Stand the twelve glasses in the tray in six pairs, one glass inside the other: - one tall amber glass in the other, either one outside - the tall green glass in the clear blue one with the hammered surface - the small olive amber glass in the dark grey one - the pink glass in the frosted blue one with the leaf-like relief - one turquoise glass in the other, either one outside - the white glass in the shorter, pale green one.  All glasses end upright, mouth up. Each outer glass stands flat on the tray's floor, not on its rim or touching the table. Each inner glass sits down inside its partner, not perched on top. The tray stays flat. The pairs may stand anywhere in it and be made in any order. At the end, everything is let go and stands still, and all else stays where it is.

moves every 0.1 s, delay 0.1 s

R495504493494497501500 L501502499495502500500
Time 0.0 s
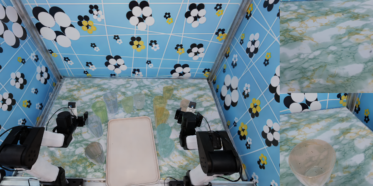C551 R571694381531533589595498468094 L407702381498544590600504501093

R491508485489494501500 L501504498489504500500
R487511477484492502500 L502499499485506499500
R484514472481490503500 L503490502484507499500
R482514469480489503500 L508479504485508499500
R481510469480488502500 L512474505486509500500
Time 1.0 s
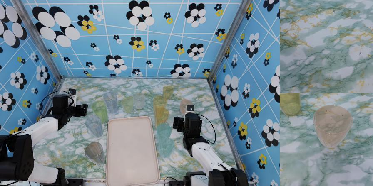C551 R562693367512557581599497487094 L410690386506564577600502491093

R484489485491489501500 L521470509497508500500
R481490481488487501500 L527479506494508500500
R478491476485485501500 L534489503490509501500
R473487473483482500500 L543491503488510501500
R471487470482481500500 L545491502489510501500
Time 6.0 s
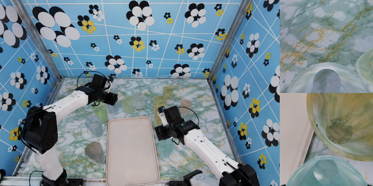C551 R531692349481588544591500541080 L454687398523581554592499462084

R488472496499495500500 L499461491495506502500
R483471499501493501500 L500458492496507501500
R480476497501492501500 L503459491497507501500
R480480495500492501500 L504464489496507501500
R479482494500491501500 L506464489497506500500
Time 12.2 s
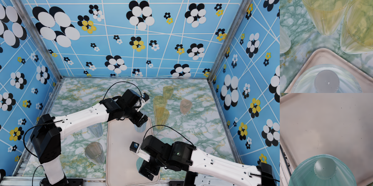C551 R504684307454587517539502592092 L500680366546579540566500425093

R535486519500519497500 L470488535499490501500
R538496520500522496500 L470494536499490501500
R539501519500523496500 L471500534499490501500
R537505518500522497500 L473510532498490501500
R537509518499522497500 L474516532498491501500
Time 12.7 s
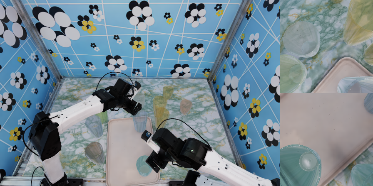C551 R515678315458586530561502579092 L490675380542577548575500434093

R536513516498519496500 L477520528498492501500
R532515513498516495500 L480522523498493501500
R527515510497512495500 L483522517498495501500
R518513504498507496500 L488518510498497501500
R516511503498505496500 L488518508498497501500
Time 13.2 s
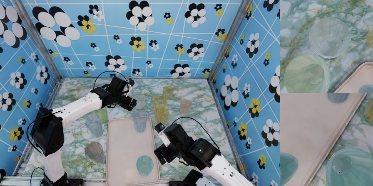C551 R527679322466585540579502561092 L483681388537578550581499441093

R515511502498504496500 L489517507498497501500
R515510503498504496500 L488518507498497502500
R513510502498503497500 L488517507497497502500
R511510500498502497500 L489517507497498502500
R510510500498502497500 L488516506497498502500
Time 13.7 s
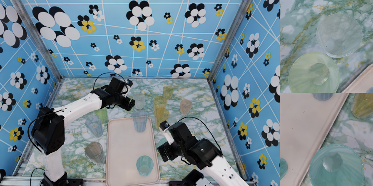C551 R531680324471585543584501555092 L481685390536578551582499443093

R510510500497502497500 L488516505498498501500
R510509501497502498500 L489517505498498501500
R507509500498501498500 L491514504498499501500
R504508498498499498500 L494509503
R502507497498498498500 L495508502
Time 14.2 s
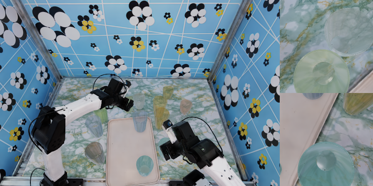C551 R534681326473586544586501551092 L478688392534579551584499445093

R501506497498498498500 L495508501497500502500
R502506497 L495509501497500502500
R502506497 L495509501497500502500
R502506497 L495507501
R502505498 L496503500
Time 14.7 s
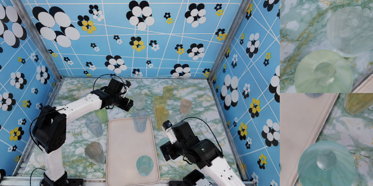C551 R534682325473586543585500552092 L478689392533579551584499446093

R501503499 L498500499
R501502499
R501502499 L501498500
L501497501
L501497501
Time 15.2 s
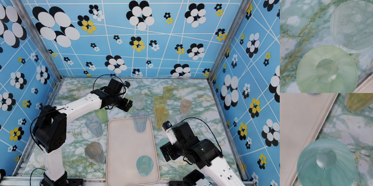C551 R534683325474586543585500553092 L476690392532581550584500446093

L501498501
hold
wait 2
R495507508502501501500 L505506507501500499500
R490514516503501502500 L509513513
R489519518503501502500 L510518516
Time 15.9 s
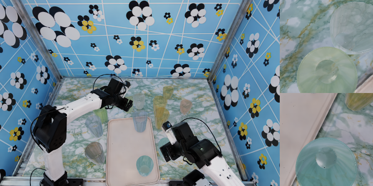C551 R534685325474587542585500553092 L477691393532581550584500446093

R490516518503501502500 L509519515
R491509514504500502500 L507512511
R493505511503500502500 L507505510502500498500
R495501509503500502500 L505500508503500498495
R496498507503501502500 L504498507503500498495
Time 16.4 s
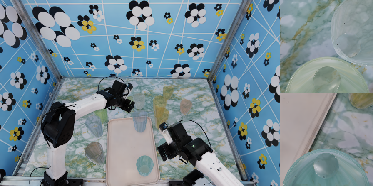C551 R533693328475588540585500553092 L479698396531582549584500446092

R496496506503501502500 L503498504502500498495
R497496505503500502500 L502499503
R497496504503500502495 L502499503501500499492
R497496504503500502495 L502499503501500499492
R498497503502500502492 L502500502501500499492
